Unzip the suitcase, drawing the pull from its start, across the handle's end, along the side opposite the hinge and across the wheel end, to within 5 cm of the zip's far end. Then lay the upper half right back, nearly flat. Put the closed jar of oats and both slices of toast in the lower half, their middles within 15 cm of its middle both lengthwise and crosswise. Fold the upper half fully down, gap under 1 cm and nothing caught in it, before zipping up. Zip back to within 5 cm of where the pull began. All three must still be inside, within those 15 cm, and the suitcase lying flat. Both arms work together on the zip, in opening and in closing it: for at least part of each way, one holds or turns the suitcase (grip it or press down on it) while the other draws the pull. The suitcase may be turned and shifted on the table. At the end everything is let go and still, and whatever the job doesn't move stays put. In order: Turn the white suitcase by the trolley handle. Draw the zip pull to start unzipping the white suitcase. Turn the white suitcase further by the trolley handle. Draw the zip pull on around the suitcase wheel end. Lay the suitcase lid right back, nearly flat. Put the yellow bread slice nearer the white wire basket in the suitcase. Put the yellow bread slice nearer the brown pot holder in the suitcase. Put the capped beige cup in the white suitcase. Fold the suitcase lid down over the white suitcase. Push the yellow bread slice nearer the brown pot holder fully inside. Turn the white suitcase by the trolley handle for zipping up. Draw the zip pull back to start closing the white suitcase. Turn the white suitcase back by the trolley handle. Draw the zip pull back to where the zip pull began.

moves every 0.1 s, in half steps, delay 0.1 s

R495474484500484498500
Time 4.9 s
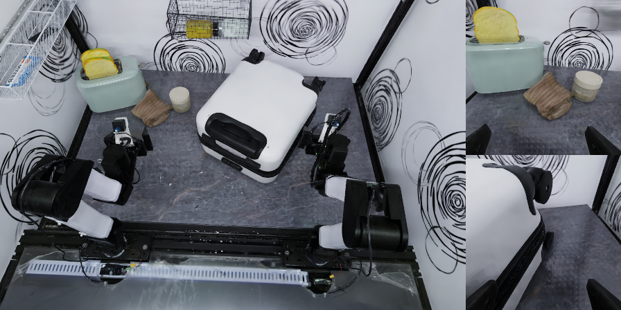C559 R581689386507529595599507491092 L424688386491511599600499509092

R490446468500468496500
R480422457500456494500
R464412456500446492500
R442426455492438492500
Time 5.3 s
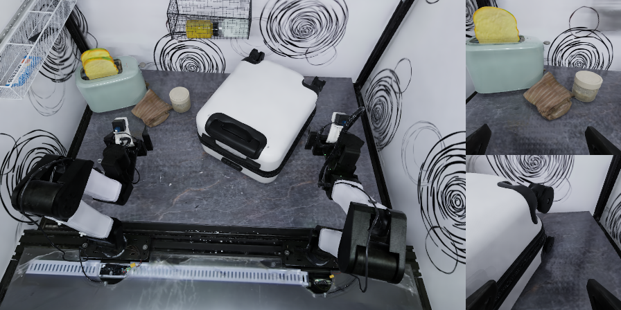C559 R582679381498526596600505500092 L424688386491511599600499509092

R431444447486436493500
R415462448482440493460
R403472449480446493460
R406478454480452495470
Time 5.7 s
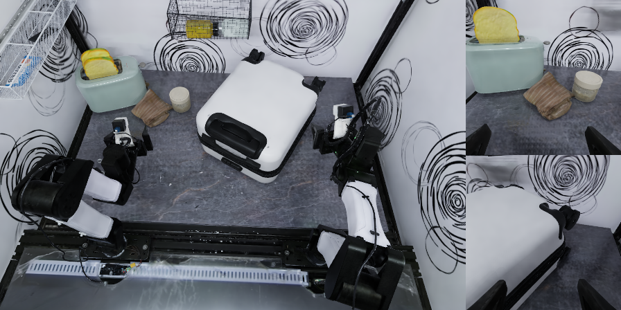C559 R576666375476528593597500525063 L424688386491511599600499509092

R402484459480458493490
R402486463480464493495
R400488465480466491500
R437490475486478493500
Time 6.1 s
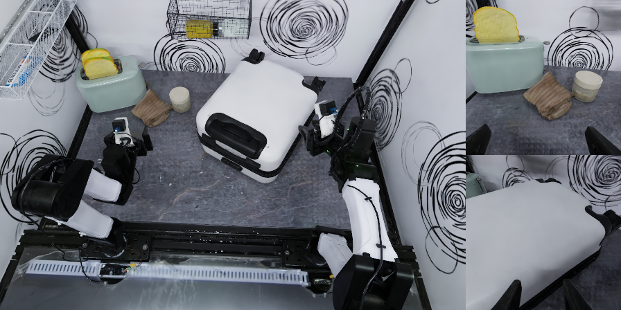C559 R560663370457537582588500547044 L424688386491511599600499509092

R445492481486484491500
R439496483481484489500
R419492482479478485500
R415490482479478483500
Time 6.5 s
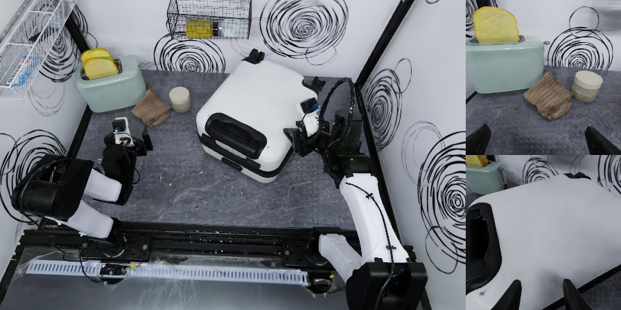C559 R548661367448545573582501558044 L424688386491511599600499509092

R421494484479480483500
R423498484479482481500
R425504486479484481500
R423504486481484481500
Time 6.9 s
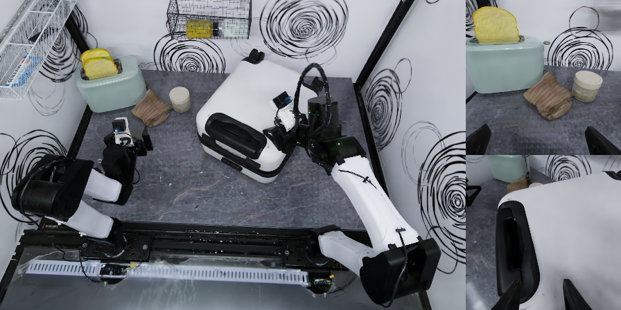C559 R532659365442556560572500569044 L424688386491511599600499509092

R429504487483484483500
R451504490485490487500
R464510496489494488500
R468514498492496490500
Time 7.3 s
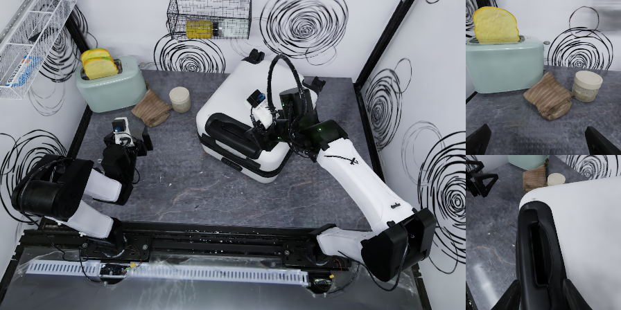C559 R520660364441565549564500577044 L424688386491511599600499509092

R466514498492496490500
R470510499494496492500
R476504501496498496500
R480502501498498498500
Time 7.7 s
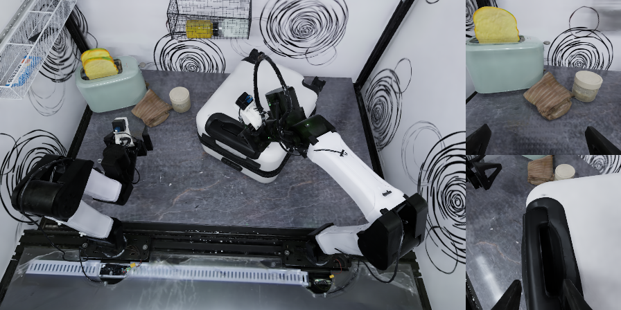C559 R515663363443569544562500579044 L424688386491511599600499509092

R480500501498498498500
R478498503498498498500
R478496503498498498500
R480498503498498498500
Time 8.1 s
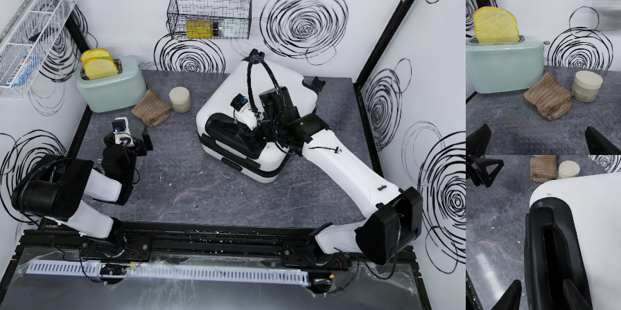C559 R513665363444571542560501580044 L424688386491511599600499509092

R486498501
R492496500
R494494500
R494492500
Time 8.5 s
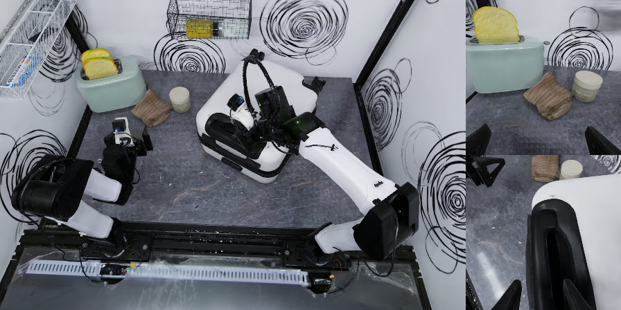C559 R511665364444572541560501580044 L424688386491511599600499509092

R496492500
R494492500
R496496500
hold
hold
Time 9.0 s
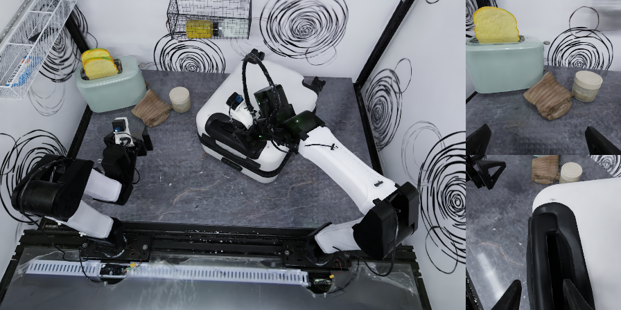C559 R511664364444571542560501580044 L424688386491511599600499509092

hold
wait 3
R490520504
R484536507
R482544509
